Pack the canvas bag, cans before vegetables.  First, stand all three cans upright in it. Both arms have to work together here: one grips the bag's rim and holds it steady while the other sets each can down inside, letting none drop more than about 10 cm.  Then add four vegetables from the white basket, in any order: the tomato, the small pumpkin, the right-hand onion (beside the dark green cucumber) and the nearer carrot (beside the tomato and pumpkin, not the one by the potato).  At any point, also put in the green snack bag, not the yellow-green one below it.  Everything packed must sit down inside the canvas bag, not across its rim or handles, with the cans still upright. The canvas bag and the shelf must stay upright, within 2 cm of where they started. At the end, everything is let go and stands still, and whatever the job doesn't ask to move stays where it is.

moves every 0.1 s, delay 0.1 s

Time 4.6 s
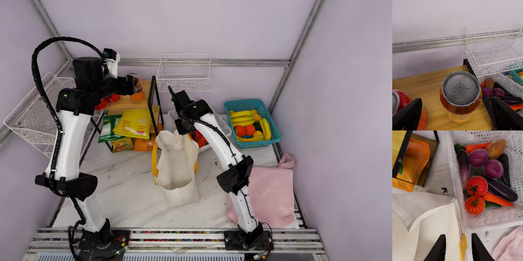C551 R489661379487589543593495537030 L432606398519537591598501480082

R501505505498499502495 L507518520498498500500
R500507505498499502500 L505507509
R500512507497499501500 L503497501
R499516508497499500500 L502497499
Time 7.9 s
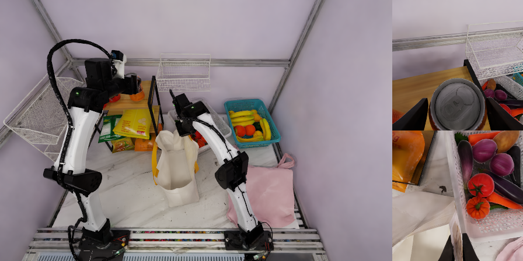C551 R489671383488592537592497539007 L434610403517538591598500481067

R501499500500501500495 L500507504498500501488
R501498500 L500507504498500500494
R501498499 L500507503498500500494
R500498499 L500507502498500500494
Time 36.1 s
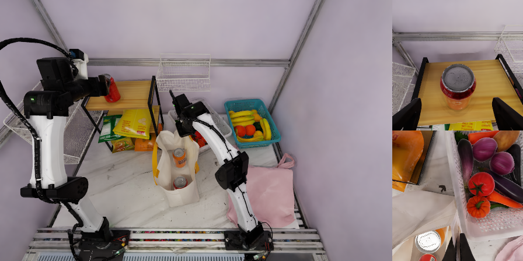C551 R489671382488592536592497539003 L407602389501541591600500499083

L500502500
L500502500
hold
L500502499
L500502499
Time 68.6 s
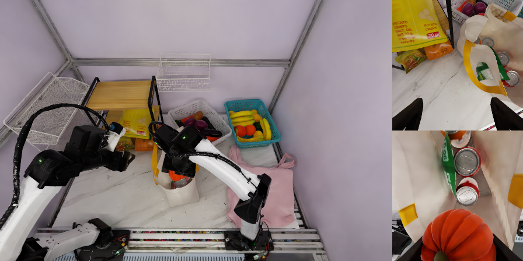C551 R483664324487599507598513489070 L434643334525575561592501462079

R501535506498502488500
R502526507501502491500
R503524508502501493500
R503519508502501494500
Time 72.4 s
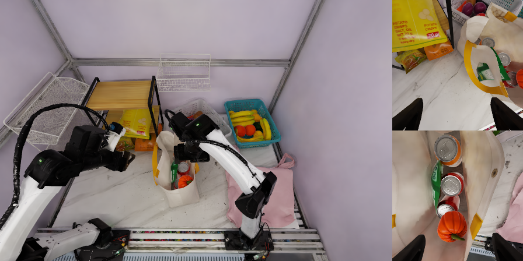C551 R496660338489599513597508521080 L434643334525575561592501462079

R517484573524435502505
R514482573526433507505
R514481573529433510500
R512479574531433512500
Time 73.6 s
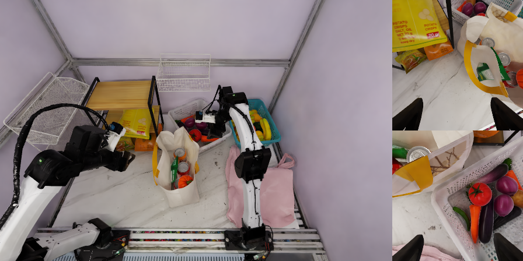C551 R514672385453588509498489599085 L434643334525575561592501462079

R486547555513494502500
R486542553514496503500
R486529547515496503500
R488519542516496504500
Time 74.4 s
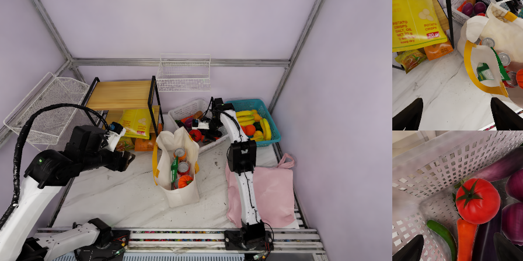C551 R510700399453588506495490599085 L434643334525575561592501462079

R496487520513497503500
R496487520513497503500
R497488517511497502500
R498489513509498501500
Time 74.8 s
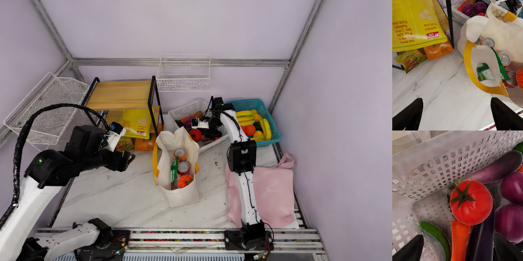C551 R510699402451587510494485599085 L434643334525575561592501462079

R499490510507499501500
R499491507505499501500
R500492504503500501500
R500493502
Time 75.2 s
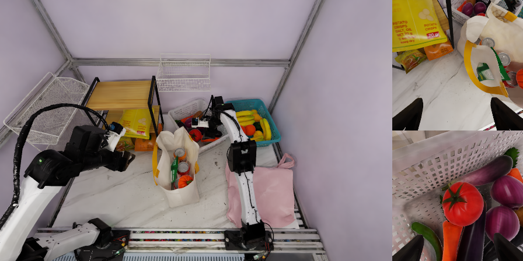C551 R509698404451586514492479598085 L434643334525575561592501462079

R501496500
R501496500
R501497500
R501497499
R501498499
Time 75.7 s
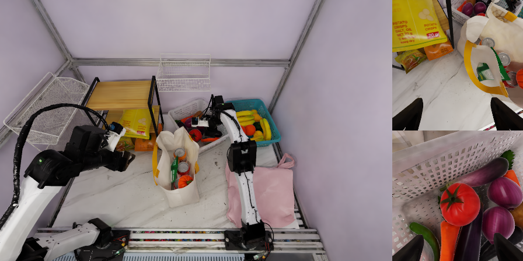C551 R509697405450585515492478597085 L434643334525575561592501462079

R501498498
R500499498
R500499498
R500499498
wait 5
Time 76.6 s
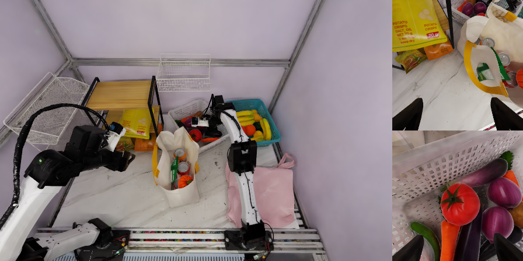C551 R509697404450585515492478597085 L434643334525576561592501462079

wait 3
R495508504
R491516508
R487522510
R483530510
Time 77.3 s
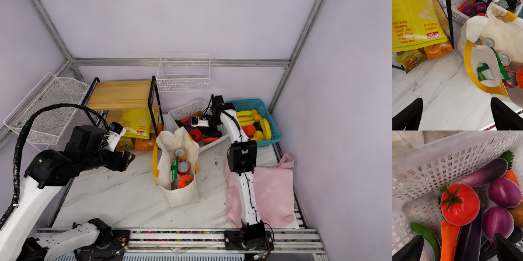C551 R509696405450585516493478597085 L434643334525576561592501462079

R481539510
R482546510497500498500
R485548508496500498500
R487547507496501498500
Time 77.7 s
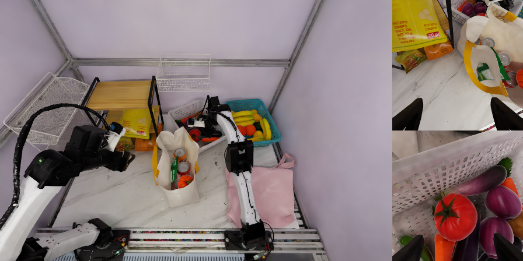C551 R503701407449584516492476597085 L434643334525576561592501462079

R489539508
R489535508
R493534506
R496533504498500497500
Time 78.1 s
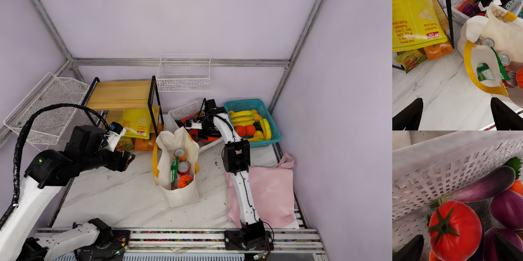C551 R499706408448584517493476597085 L434643334525576561592501462079

R499530502497500497500
R500528502497500497500
R500528501497500497500
R500528501497500497500
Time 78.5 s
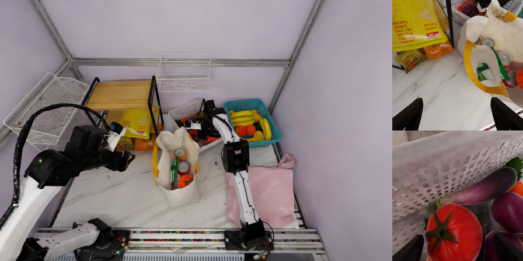C551 R499707408448584516492476597085 L434643334525576561592501462079

R500523501498500497500
R500513501
R499503502
R500498502
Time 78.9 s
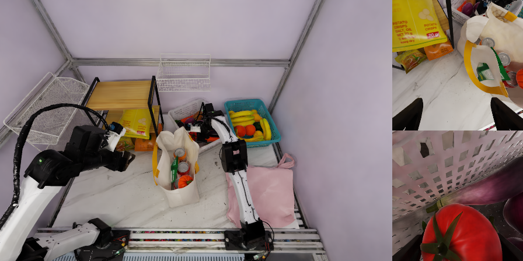C551 R499714408450586514492480598085 L434643334525576561592501462079

R500498502
R500498501
R500498501
R500498501
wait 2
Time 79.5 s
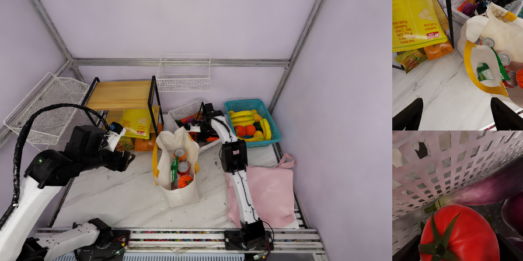C551 R499714409451586515492479597085 L434643334525576561592501462079

hold
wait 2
R500501499499500500495
R500501499499500500495
R500501499499500500490
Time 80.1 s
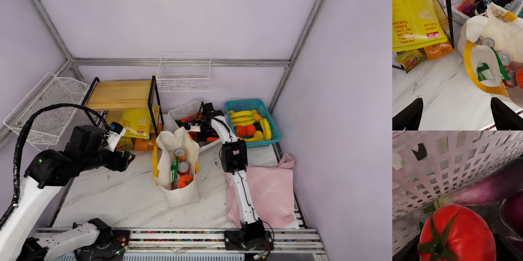C551 R499713409450586515492478597082 L434643334525576561592501462079

R500501499500500500490
R500500500500500500490
R500500500500500500490
R500500500500500500490
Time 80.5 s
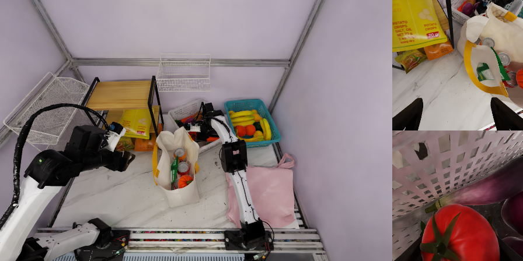C551 R499714409451586514492479597073 L434643334525576561592501462079

R500500500500500500490
R500500500500500500495
R500500500500500500495
R500500500500500500495
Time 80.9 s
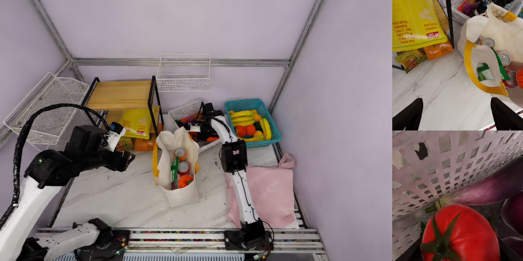C551 R499714409451586514492479597072 L434643334525576561592501462079

R500500500500500500505
R500491499
R501483497501500500500
R501475496
R501471495502500501500
R501457494504500502500
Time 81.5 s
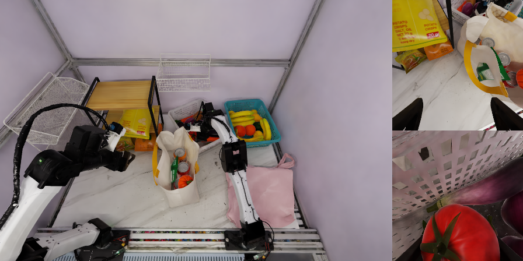C551 R499713408451586514492480598072 L434643334525576561592501462079

R501444494507500502500
R504429491508502502500
R507421489508504502500
R517415485505512501500
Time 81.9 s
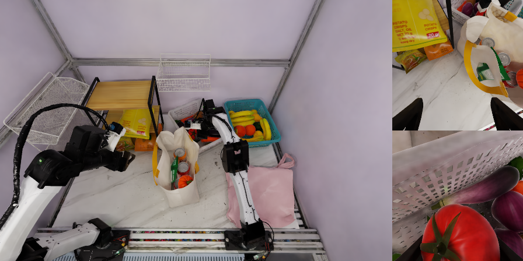C551 R500703407450585517492476597072 L434643334525576561592501462079

R526414482502520500500
R533413480501526500500
R537413478502529500500
R536420478503531501500
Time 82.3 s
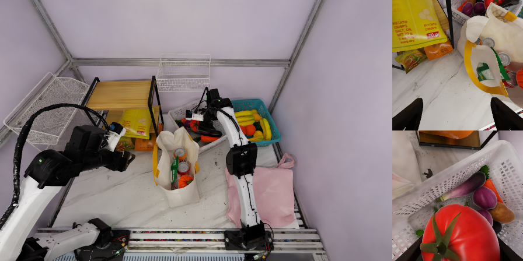C551 R504679403453584528507472596072 L434643334525576561592501462079

R533427478503531501500
R520442475501528502500
R510454475500525502500
R492465468497524501500
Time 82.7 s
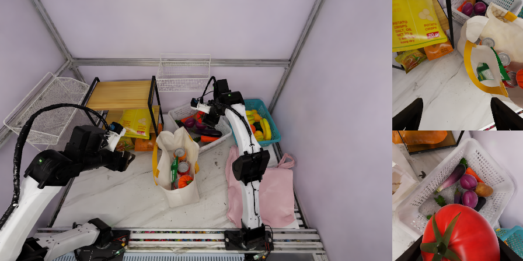C551 R512660398463583541532470590072 L434643334525576561592501462079

R476471460496523501500
R461476451495524501500
R456477447496526502500
R458479448498529503500
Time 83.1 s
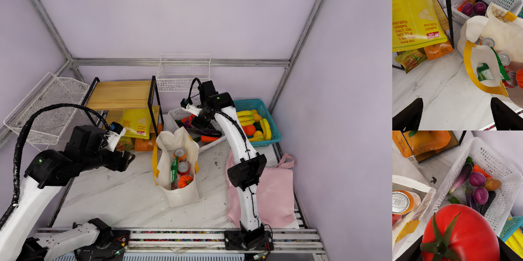C551 R500657386472587540546476585072 L434643334525576561592501462079

R462481451500530503500
R474489462501528502500
R484495473501526501500
R495502485500520500500
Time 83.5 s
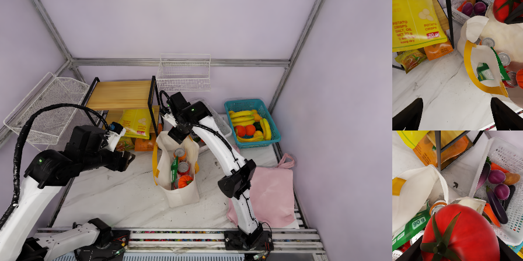C551 R482657369479589541561479577072 L434643334525576561592501462079

R500509492499515497500
R502519497497510495500
R501527499496507494500
R498535499497505495500
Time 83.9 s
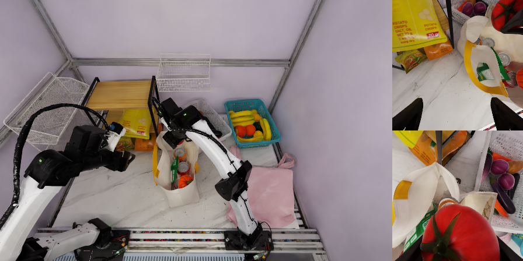C551 R480660365486591540569480569073 L434643334525576561592501462079

R497536500500504497500
R496529503503503500500
R496511506508503504500
R495495509511503508500
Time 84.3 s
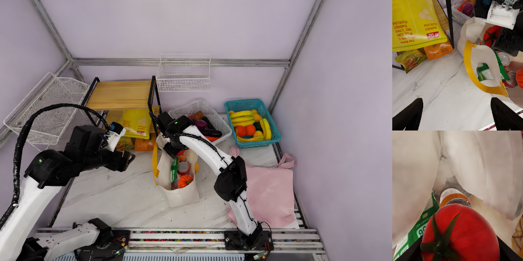C551 R480679362497595530568480571073 L434643334525576561592501462079

R496491509511502508500
R497489508510502507500
R498488507508502505500
R499486505507502504514
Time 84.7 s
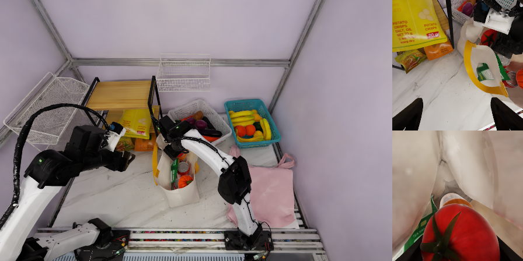C551 R480682363493594534569480569073 L434643334525576561592501462079

R500486504506502503511
R502486503505502502506
R502486502505502502500
R502486501504502502500
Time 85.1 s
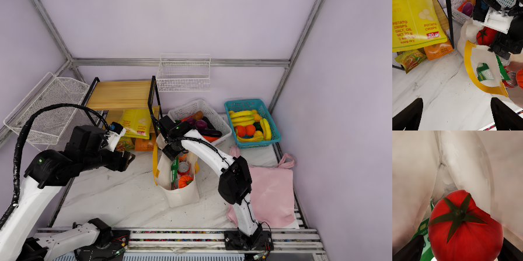C551 R479682364492593536570480568084 L434643334525576561592501462079

R501488501504501502500
R501493501
hold
R500502500
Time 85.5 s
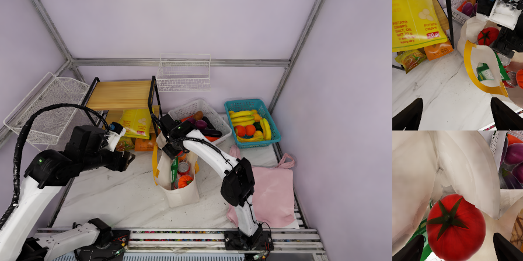C551 R479678364491591540571478567084 L434643334525576561592501462079

R500503500
R499502500
R499502500
R500502500
R500502500
R500502500
R499502500
R499502500
R500502500
R500502500
R499502500
R499502500
R502489500
R504476500
R507462503
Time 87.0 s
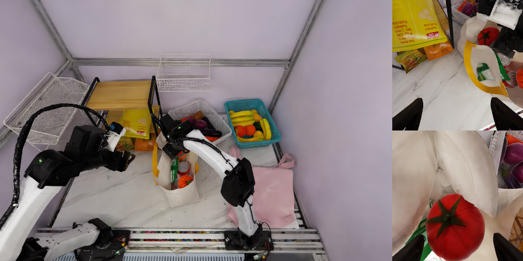C551 R480676364491591540571478567084 L434643334525576561592501462079

R511457504
R515467503498500498500
R519479502497499497500
R523490506497500497500
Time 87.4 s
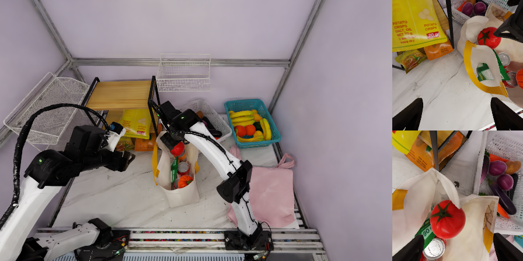C551 R479660367486588545573478565084 L434643334525576561592501462079

R523493512498501499500
R530497527500504501500
R536499540501506503500
R543500553503508505500
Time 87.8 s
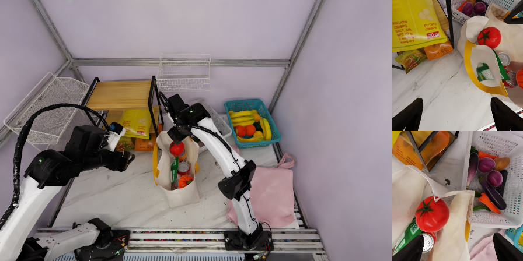C551 R488656372489588546576478561084 L434643334525576561592501462079

R545499561506509508500
R542500565508509510500
R539499566510508511500
R529510560508506509500
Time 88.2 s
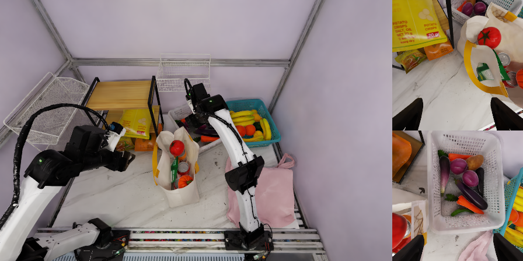C551 R506656389491585551586481548084 L434643334525576561592501462079

R521519555506505508500
R508530547503502505500
R500539541501499503500
R491555536501497502500
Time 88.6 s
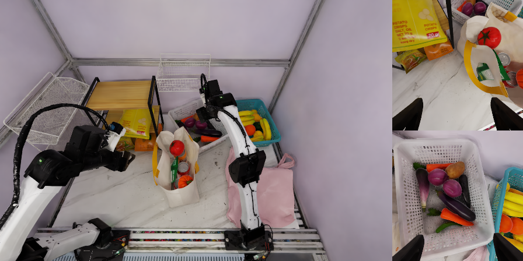C551 R516663405491583555591484539084 L434643334525576561592501462079

R487565533502497502500
R485569531503497502500
R484562535506498503500
R486547535507498504500
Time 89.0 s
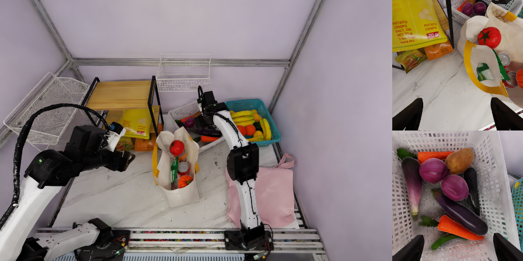C551 R514685411492586551590485540084 L434643334525576561592501462079

R487537530507498504500
R490519521506498503500
R493507513505498503500
R495501509504498502500
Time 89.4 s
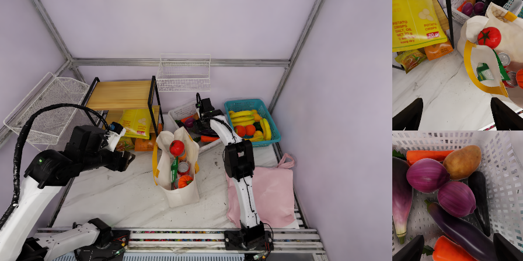C551 R512697417491584554590484540084 L434643334525576561592501462079

R496502506502498502500
R497503504
R497503503
R498503503
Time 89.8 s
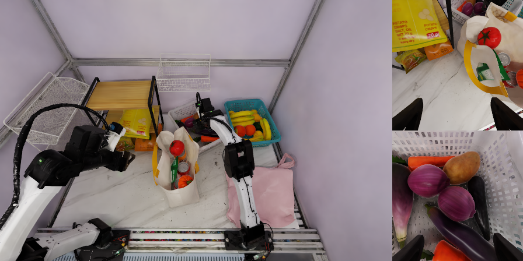C551 R511697418490583556590485540084 L434643334525576561592501462079

R499504502
R500504501
R500503500
hold
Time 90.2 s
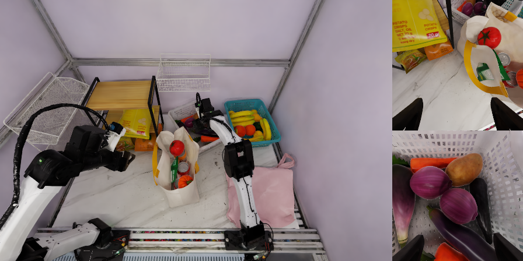C551 R510697419488582556590486541084 L434643334525576561592501462079

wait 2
R501510505497500503500
R502520511495500506500
R498528517496500506500
R498529520497501504500
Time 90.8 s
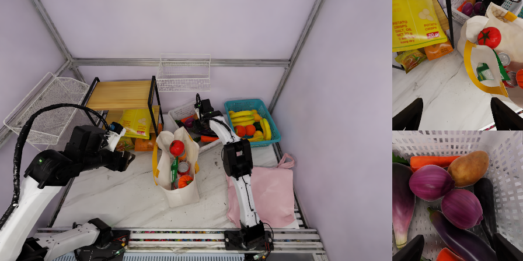C551 R509702421485583553590489542084 L434643334525576561592501462079

R496520518499501503500
R493511517
R494507514
R496511512
